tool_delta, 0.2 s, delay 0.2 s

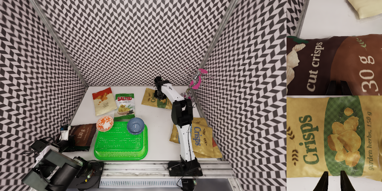R 145 713 558, 9 95 29, 96 -1 -26, 18. L -496 732 231, 1 68 73, 100 -5 3, 6. Camera 793, -1 77 64, 100 1 0

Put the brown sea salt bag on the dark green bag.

R500500500500500500501 L509496499502505506495
